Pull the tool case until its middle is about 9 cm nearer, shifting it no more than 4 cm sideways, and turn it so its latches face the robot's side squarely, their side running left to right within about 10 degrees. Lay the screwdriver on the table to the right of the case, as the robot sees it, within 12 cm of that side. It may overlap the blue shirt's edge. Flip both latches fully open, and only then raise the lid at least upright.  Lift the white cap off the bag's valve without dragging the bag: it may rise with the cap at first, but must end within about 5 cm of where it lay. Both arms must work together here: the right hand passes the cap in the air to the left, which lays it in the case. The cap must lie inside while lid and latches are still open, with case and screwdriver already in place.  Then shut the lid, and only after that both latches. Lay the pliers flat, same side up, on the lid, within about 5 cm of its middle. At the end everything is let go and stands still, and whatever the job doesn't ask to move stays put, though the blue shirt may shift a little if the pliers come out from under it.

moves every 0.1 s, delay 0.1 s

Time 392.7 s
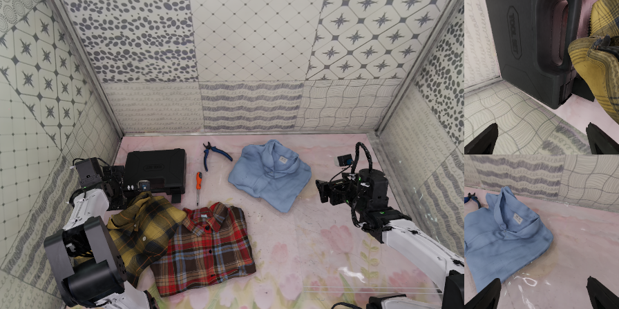C550 R579681372477548585597501525091 L405694379498575566504566425093

L501519496497502498500
L501522494496501497500
L501523494496501497500
L501523493496500497500
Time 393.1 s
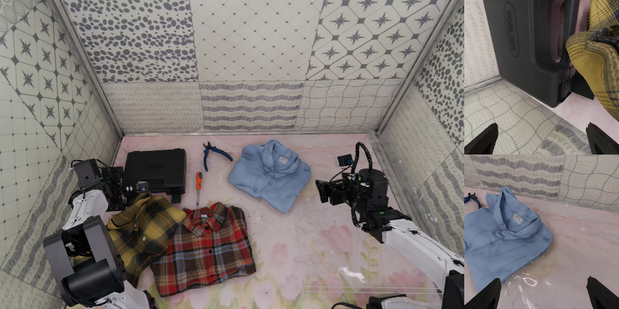C550 R579681372477548585597501525091 L404695379498576565504565424093

L502520495497501497500
L503517497497501498500
L503515498498501498500
L503514498498501498500
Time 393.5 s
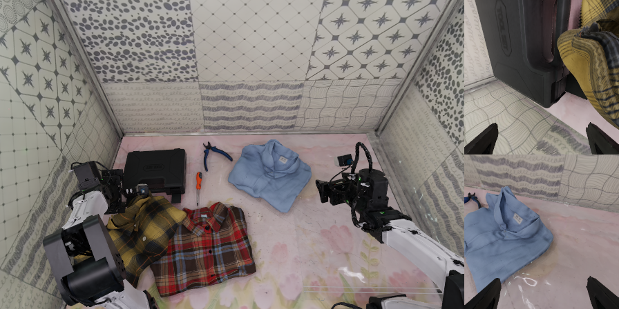C550 R579681372477548585597501525091 L404697378498577564504564423093

L503514498498501498500
L503514498498501498500
L503513498498501498500
L502507499
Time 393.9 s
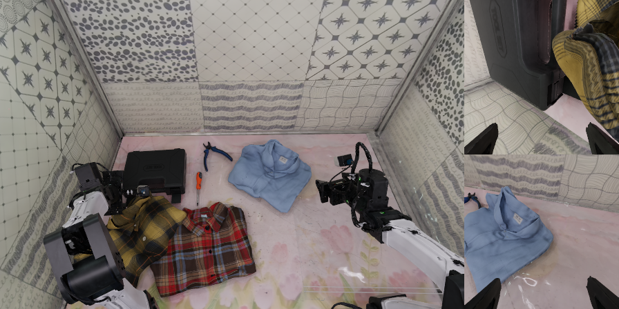C550 R579681372477548585597501525091 L404700377499578563504563422093

L501502501
hold
hold
hold
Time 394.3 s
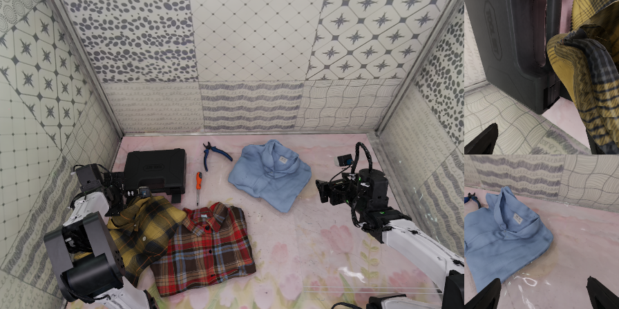C550 R579681372477548585597501525091 L405701377500578563504563422093

hold
L498498507508501501500
L495496514516502503500
L496509510519502504500
L496516507519501504500
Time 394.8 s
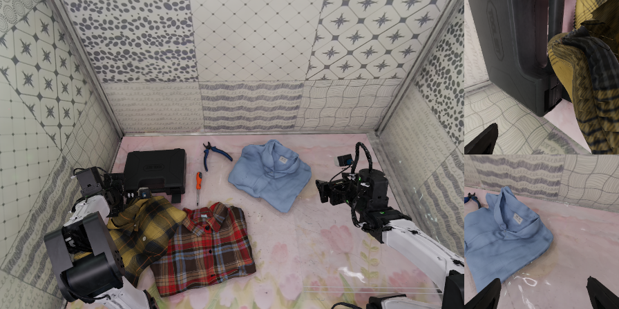C550 R579681372477548585597501525091 L404703378500574568504568426093

L497512506515501503500
L496507507510500503500
L495502508507499502500
L497506505504498501500
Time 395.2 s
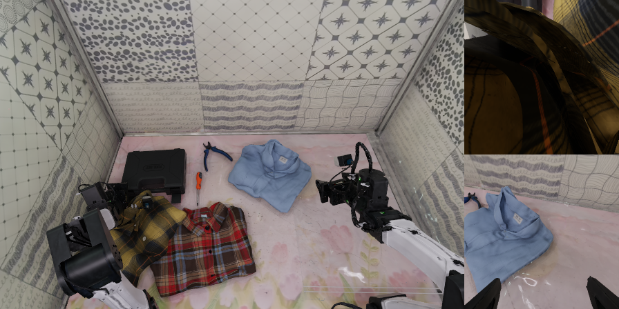C550 R579681372477548585597501525091 L404710377500567574502574433093

L499512500
L499510499500498499500
L499507501499498499500
L499505503498498499500
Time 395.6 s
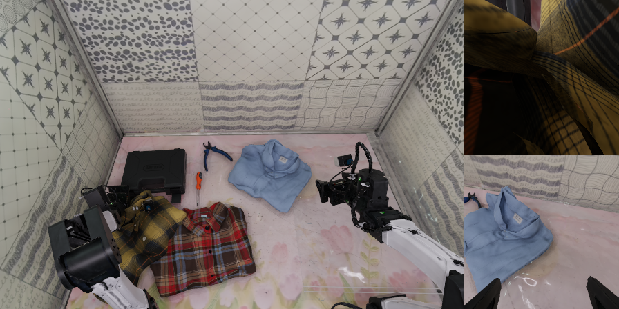C550 R579681372477548585597501525091 L405714377500567575502575433093

L499507504497497498500
L499508504497497498500
L500509505496497498500
L501510504495498497500
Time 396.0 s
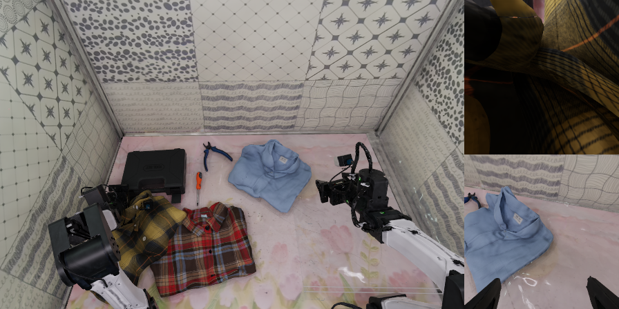C550 R579681372477548585597501525091 L404714378500566575503575434093

L502510502495498498500
L503510499495498498500
L504510497495498498500
L504510497495498498500
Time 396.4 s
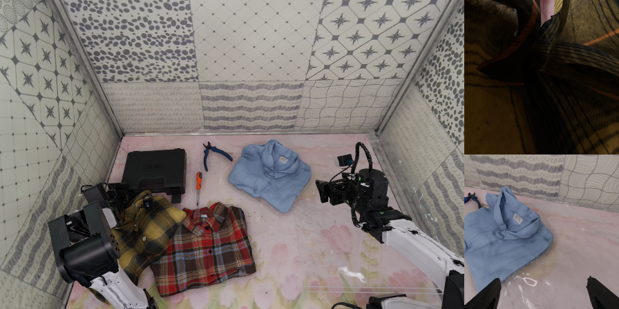C550 R579681372477548585597501525091 L403714380500566575503575434093

L504510497495498498500
L504510497495498498500
L504510496495498498500
L504510496495498497500
L504510495495499497500
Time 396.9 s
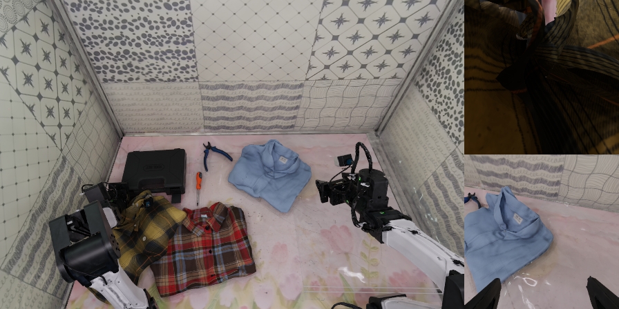C550 R579681372477548585597501525091 L403714380499566575503575434093

L504510495496499497500
L504509494496500498500
L503509495497500498500
L503506496497500499500
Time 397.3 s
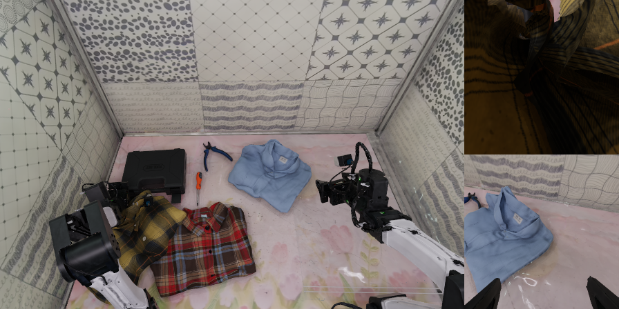C550 R579681372477548585597501525091 L403714381499567574504574433093

L503504498496500499500
L502501500496500499495
L501496503495500499495
L503501500489500498492
L503504499483500498492
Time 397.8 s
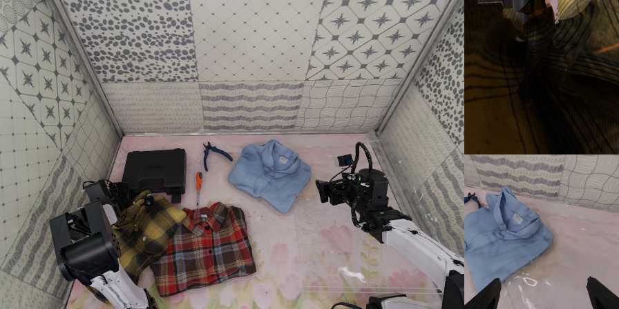C550 R579681372477548585597501525091 L403715381499570571505571430087

L504509496478500497492
L505515490474500497492
L506515487476500497492
L506515484479500497492
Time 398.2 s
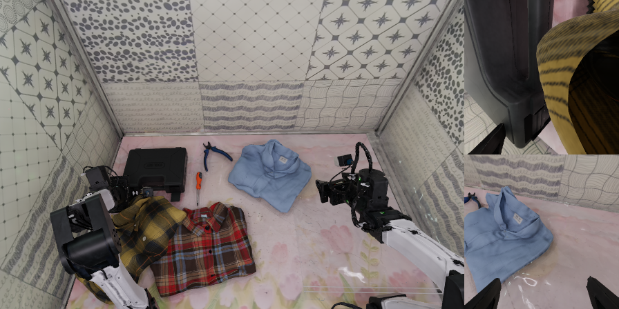C550 R579681372477548585597501525091 L403713385500580561506561421076

L506515484481501497492
L506515486482501497492
L506516488483501497492
L506518489484501498493
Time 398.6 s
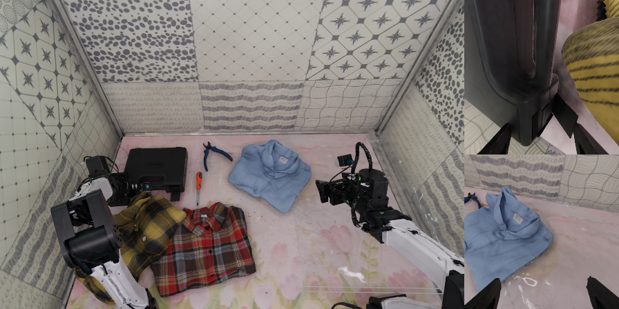C550 R579681372477548585597501525091 L403711386500585552507552415064

L506521488487501498492
L507524488488501498493
L507526485492500497492
L508527483495500497493
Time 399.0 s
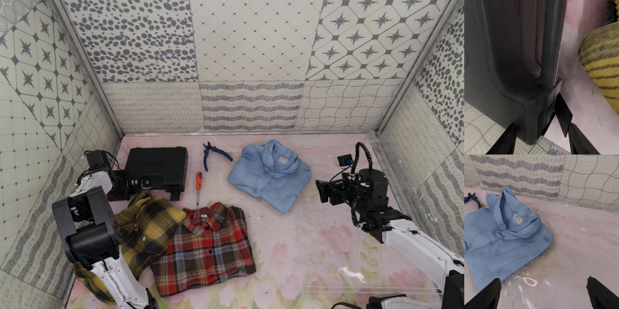C550 R579681372477548585597501525091 L403710387500587549506548413054

L508529480498500497492
L509530478500500497494
L509530475500500496493
L510531473500500495495
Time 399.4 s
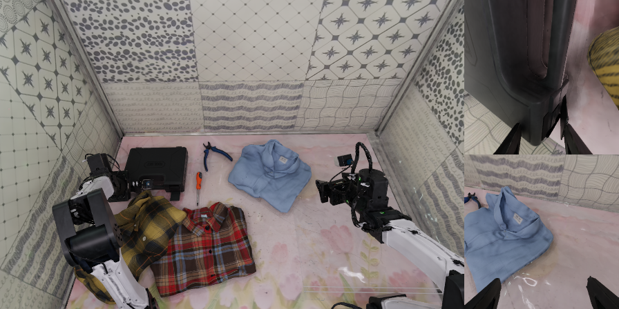C550 R579681372477548585597501525091 L402710389498582557505557418044

L511531472498501495492
L512531470496501494493
L512532469493501493492
L512532468490500493492
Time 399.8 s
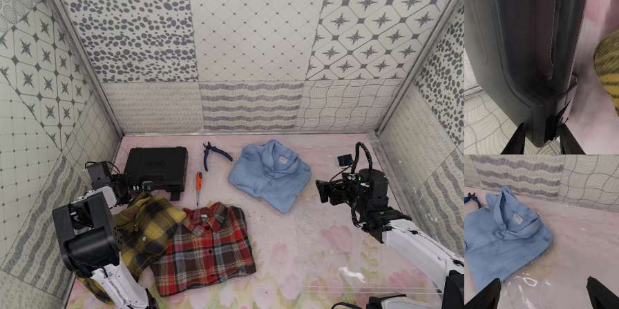C550 R579681372477548585597501525091 L402710390497574567503568426035

L512533467488500493494
L513534466486500492500
L512534466485500492500
L512534466485500492500
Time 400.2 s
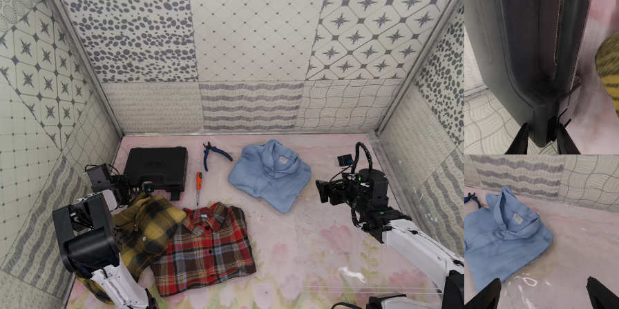C550 R579681372477548585597501525091 L402710390497571571503571429030

L513534466485500492500
L512534466485500492500
L512534466484500492500
L512534466484500492500
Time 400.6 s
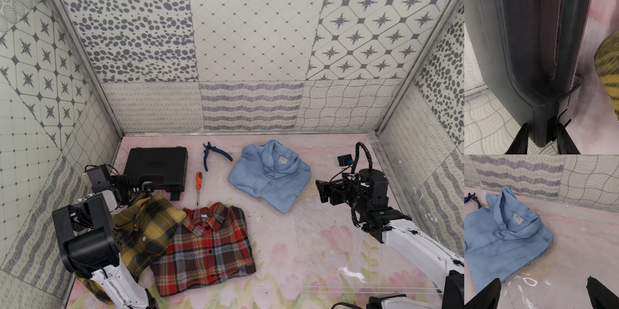C550 R579681372477548585597501525091 L402710390497570571503571430030

L512534466484500492500
L512534466484500492500
L512534466484500492500
L512534466484500492500
L513534465484500492500
L513533464485500492500
L513533461485500492500
L514533458485500492500
L513533457484500492500
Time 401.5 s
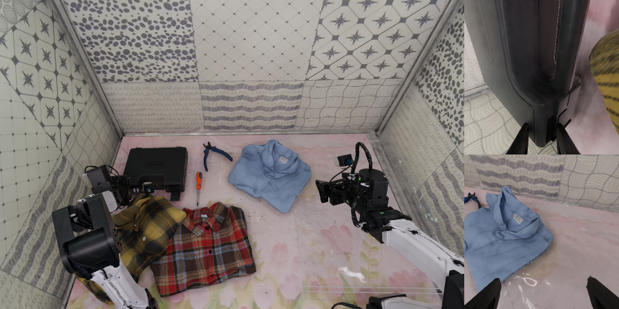C550 R579681372477548585597501525091 L403710389497570571503572430029

L512533456483500492500
L511532459483500493509
L511532460483500493509
L510525465485500494521
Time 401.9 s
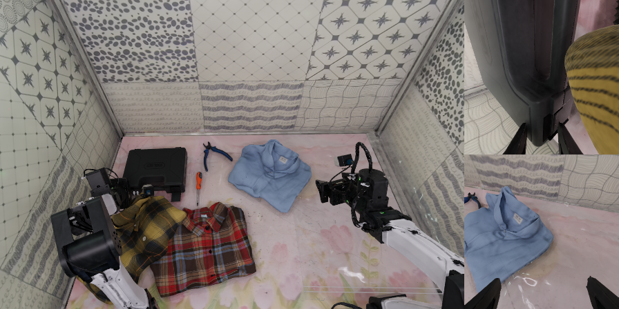C550 R579681372477548585597501525091 L403710387498570571504571430036

L509519469487500495516
L507507470487500496514
L505495473489500498505
L509480474488500499519
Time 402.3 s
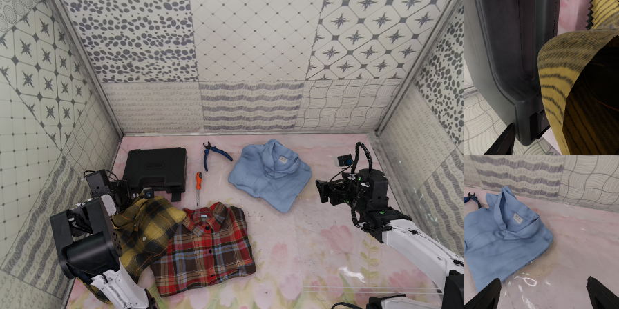C550 R579681372477548585597501525091 L404712383500574567506567426058

L511465478489499501516
L523453494495500504525
L533442511503500507517
L538448520508499506510
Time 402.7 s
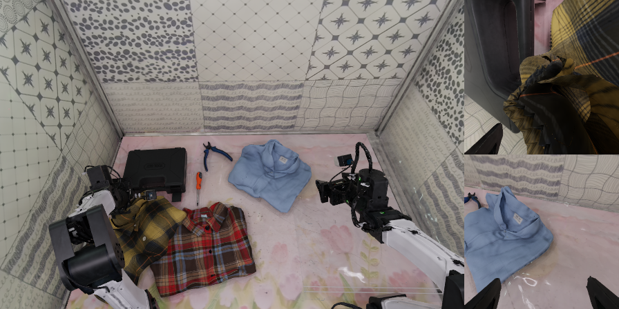C550 R579681372477548585597501525091 L410707377501583555507555417087

L534456521510497505500
L526462521511496504500
L526469518512496504500
L530472516513496503500
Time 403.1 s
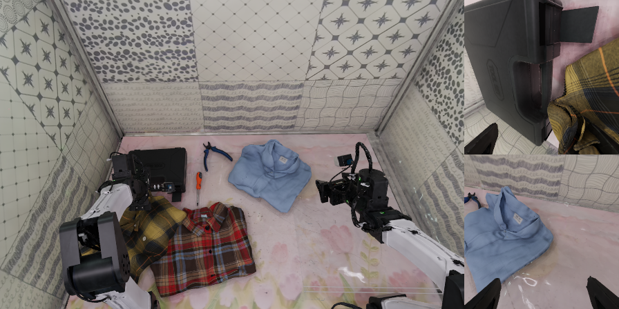C550 R579681372477548585597501525091 L425702381500583556503555417093

L526474514514496503500
L523481509513496501500
L518484507512496501500
L516484508511496500500
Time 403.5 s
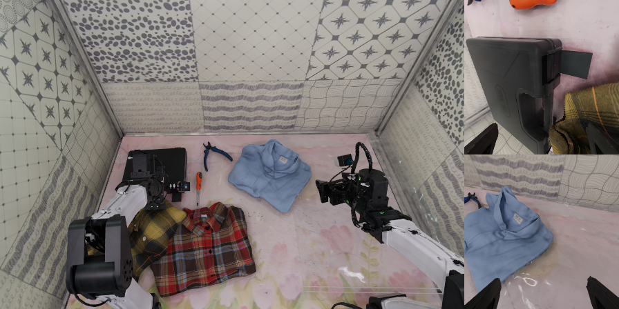C550 R579681372477548585597501525091 L436702381498582557502557418093

L515481509512497500500
L509479511512497500500
L506480509511498500500
L505479509510499499500
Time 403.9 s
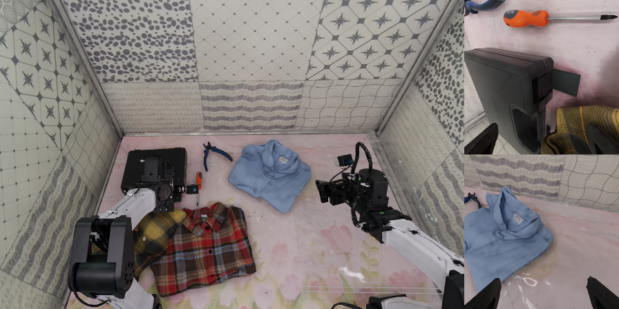C550 R579681372477548585597501525091 L442705380498582557503557418093

L505480508510499499500
L506481508509500499500
L506482507509500499500
L506481507509500498500
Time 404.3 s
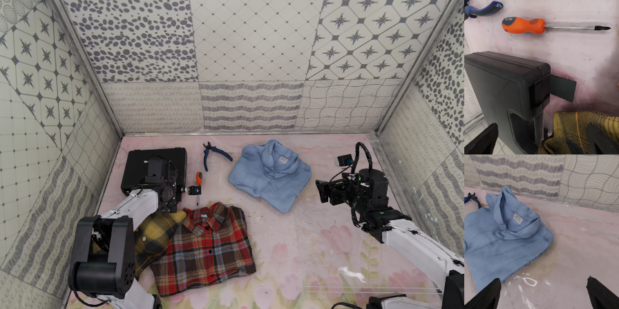C550 R579681372477548585597501525091 L444705380498582557503557418093

L505482507509500498500
L502480509509500499500
L501479510509500499500
L500478510510500499500
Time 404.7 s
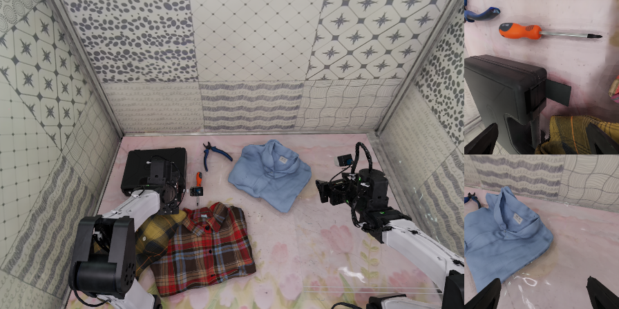C550 R579681372477548585597501525091 L446706379499583556503556417093

L500478510510500499500
L500478510510500499500
L500480510509500499500
L500486507506500500500
L500494504
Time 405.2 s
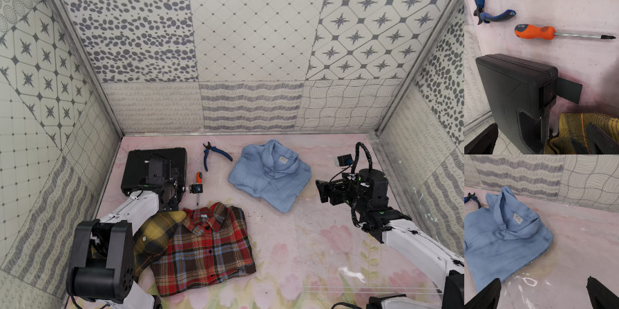C550 R579681372477548585597501525091 L446702381500579561504561421093

hold
hold
hold
hold
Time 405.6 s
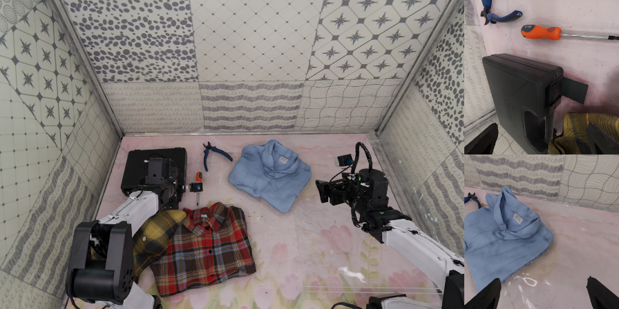C550 R579681372477548585597501525091 L446701382500578563504563422093

L500498508508500500500
L500495516516499501500
L501508511519499501500
L502516507520500501500
L502512506516500501500
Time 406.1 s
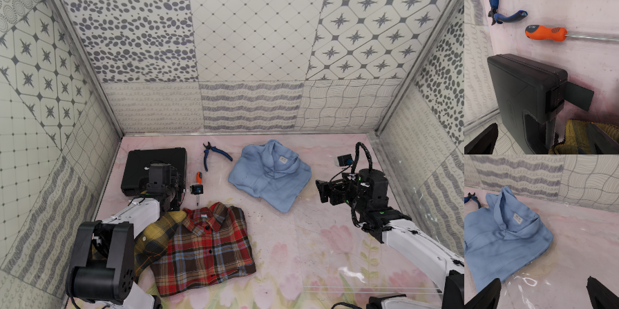C550 R579681372477548585597501525091 L446704382499571570504570429093

L501511508510500501500
L501509509506500501500
L501515504502501501500
L500521498498501501500
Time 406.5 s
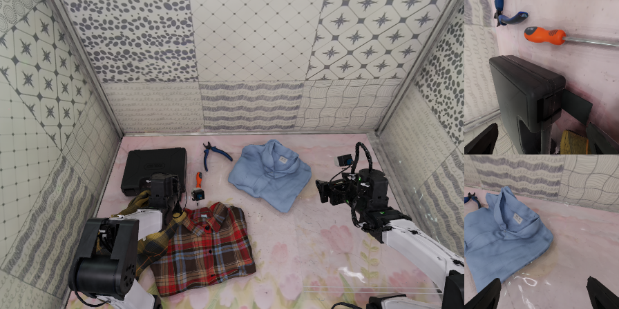C550 R579681372477548585597501525091 L447708383500564577505577436093

L500520497497501501500
L500517499496501501500
L500517499495501501500
L500517500495501501500
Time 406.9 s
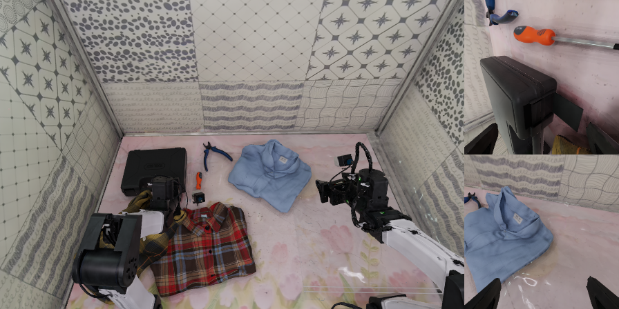C550 R579681372477548585597501525091 L447712382500565576504576435093

L500517502494501501500
L499516503494501501500
L499516504494501502500
L499515501494501501500
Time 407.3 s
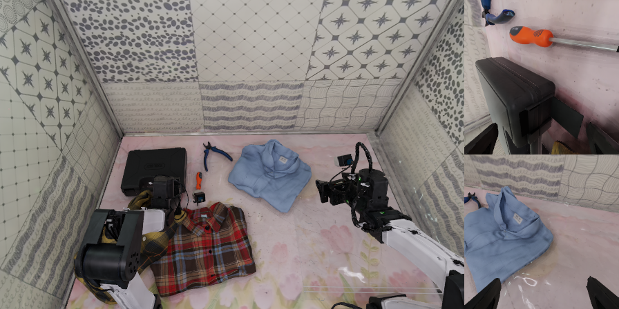C550 R579681372477548585597501525091 L447713384500566575504575434093

L499514499494501501500
L499514497494501501500
L500513497494501501500
L500513496494501501500
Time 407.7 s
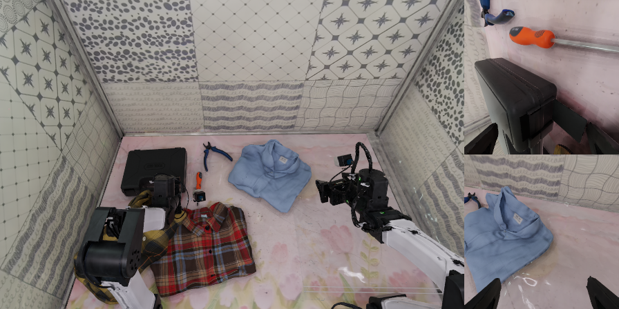C550 R579681372477548585597501525091 L447714385500566575504575434093

L500513496494501501500
L500513496495501501500
L500512495495501501500
L499510494496500501500
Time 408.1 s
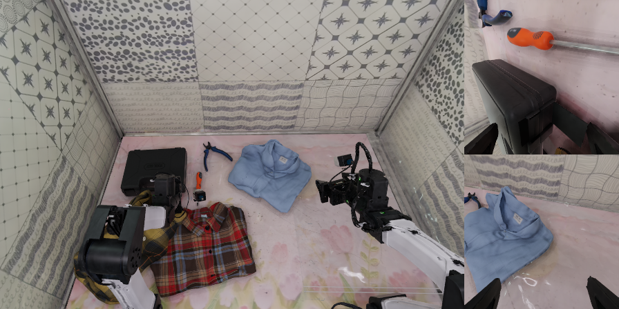C550 R579681372477548585597501525091 L447714385500567574503574433093

L499509493496500501500
L499509493496500501500
L499507495496500501500
L499505496496500501500
L499501499496500500495
L499497501496500500495
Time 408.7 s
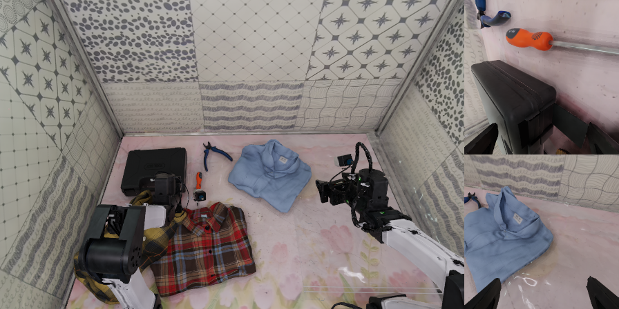C550 R579681372477548585597501525091 L447715385500568573503573432092

L499501500489500500492
L499505498483500499492
L499510495477499499492
L498515489474499499492
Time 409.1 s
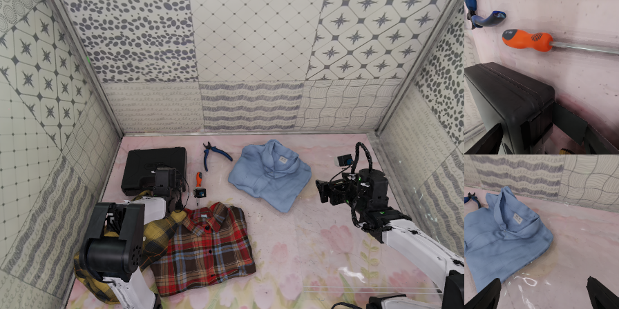C550 R579681372477548585597501525091 L447714387500575566502566425081

L497516486476499499492
L497516483478499498492
L497516483481499498492
L497516486482498499492
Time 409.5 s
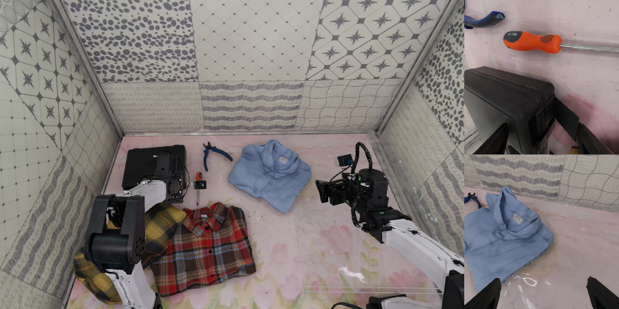C550 R579681372477548585597501525091 L448712390501583555502555417070

L497517487483498499492
L496518488484498499493
L496521487487498499492
L496524487488498499493
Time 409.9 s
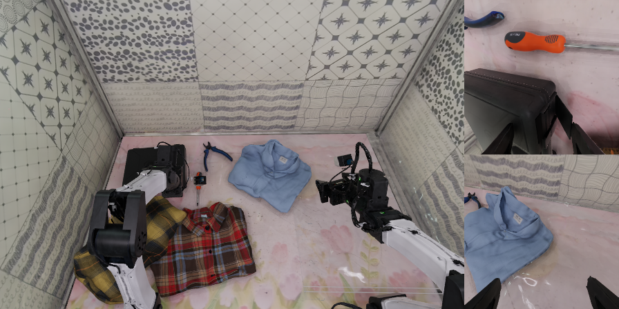C550 R579681372477548585597501525091 L448711391501588548502548412059

L496526484492498499492
L496528482495498499493
L496529479498498500492
L496530476500498500494
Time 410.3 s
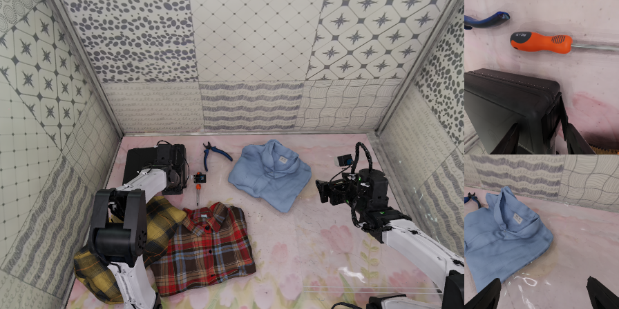C550 R579681372477548585597501525091 L448710393501586551502551414048

L496530474499498500493
L496531471498499501500
L496531470496499501492
L496532468495499501493
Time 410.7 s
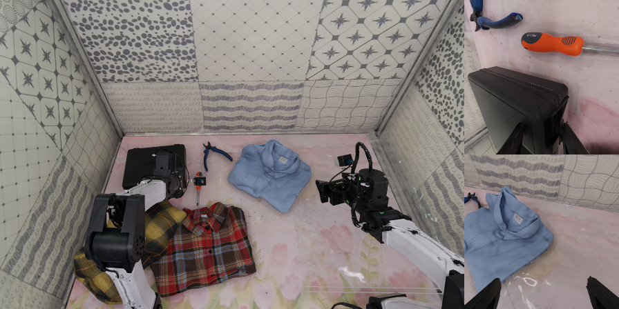C550 R579681372477548585597501525091 L448710394502578563503563422040

L496532467492499502492
L496533466489499502492
L496533466487499502494
L496534466485499502500
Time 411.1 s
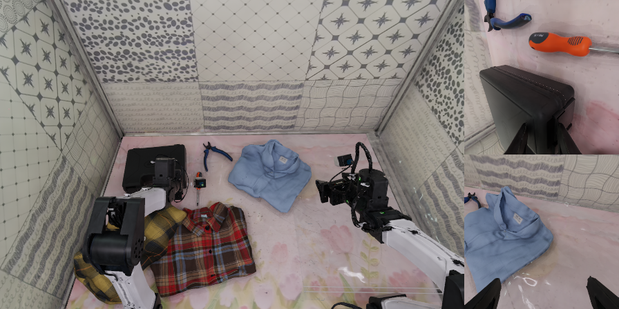C550 R579681372477548585597501525091 L448710394502572570503570428031

L496534466484499502500
L496534466484498501500
L496534466484498501500
L496534466484499502500
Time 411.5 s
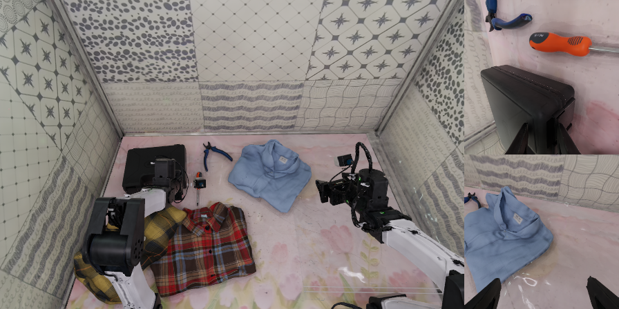C550 R579681372477548585597501525091 L448710394502571570503570429030

L496534466484499502500
L496534466484498502500
L496534466483498502500
L496534466483498501500
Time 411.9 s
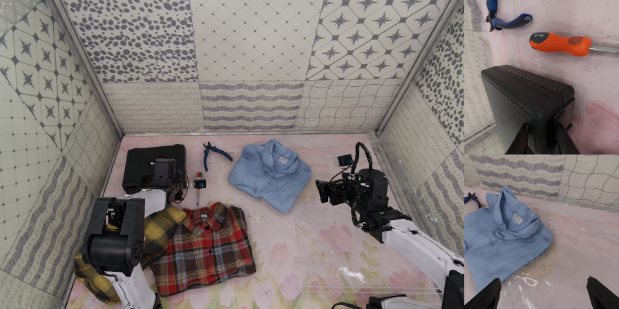C550 R579681372477548585597501525091 L448710394502571571503570429030

L496534466483498501500
L496534466483498501500
L496534465484498502500
L496534464484498502500
L496533460484498502500
L495533457484498502500
L495533454483498501500
L495533454483498501500
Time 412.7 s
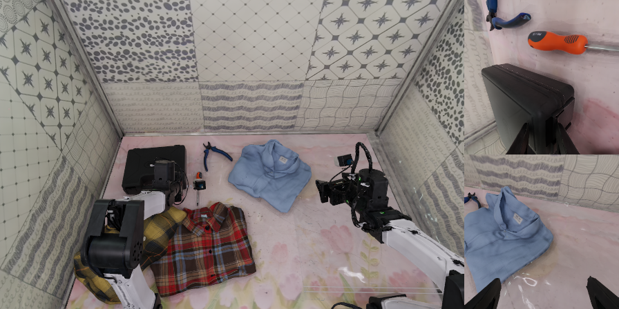C550 R579681372477548585597501525091 L447710392501570571503571430029

L496533456483498501500
L497533456483498501500
L497533456483498501500
L497533458483498501500
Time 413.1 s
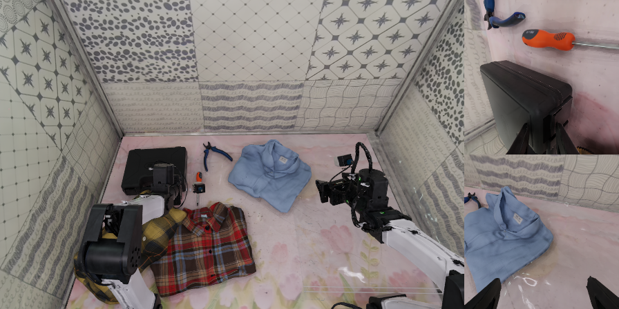C550 R579681372477548585597501525091 L447710389501570571503571430029

L497533460483499501500
L498533461483499501500
L498533462483499501500
L498533463483499501500
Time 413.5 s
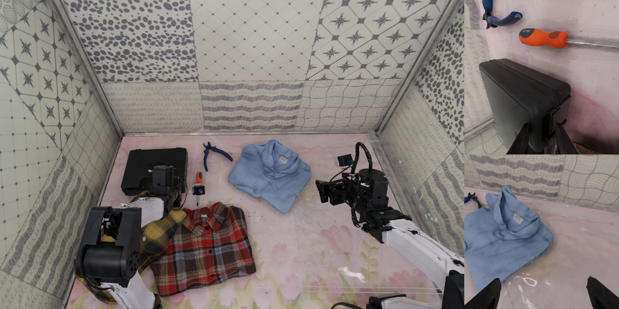C550 R579681372477548585597501525091 L447710387501570571503571430029

L498533464483499501500
L498533464483499501500
L498533464483499501500
L498533464483499501500
L498533464483499501500
L498533464483499501500
L498533465483499501500
L498533464483499501500
L498531465483499501516
L498529466483499501516
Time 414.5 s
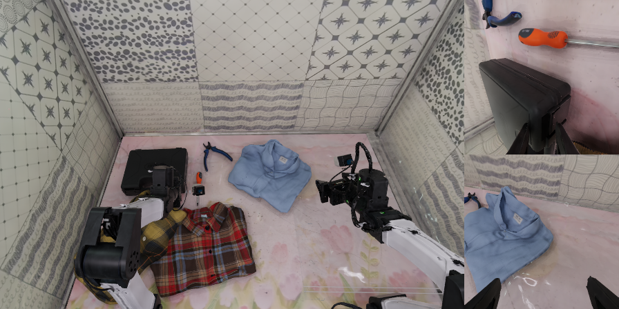C550 R579681372477548585597501525091 L447710387501571570503570429032

L498521470486499501522
L498512477489498501513
L497498476489497501507
L496484477490496501500
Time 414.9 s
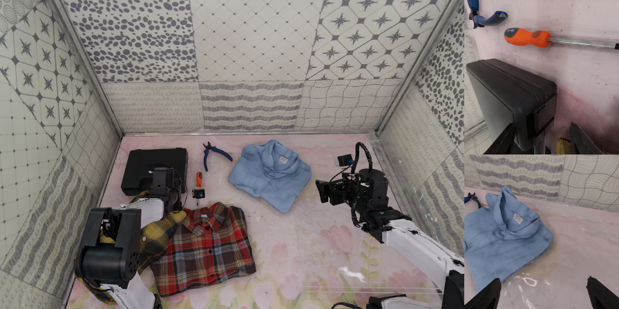C550 R579681372477548585597501525091 L447712384501575566502566425058

L499473485492493499500
L502464497496489497500
L508464518503483493494
L510468530507479489494
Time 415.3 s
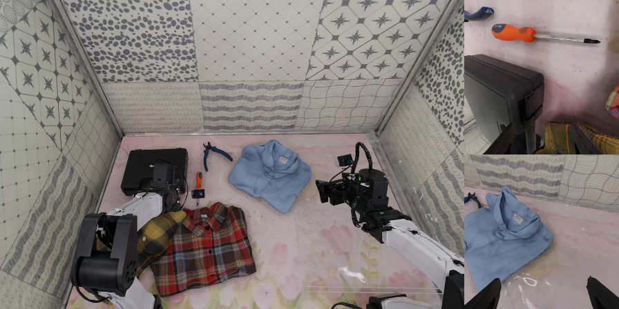C550 R579681372477548585597501525091 L447708379498582557506557418057

L512480533507475487493
L512491533505474486500
L513492532505473485495
L513489533506473485500
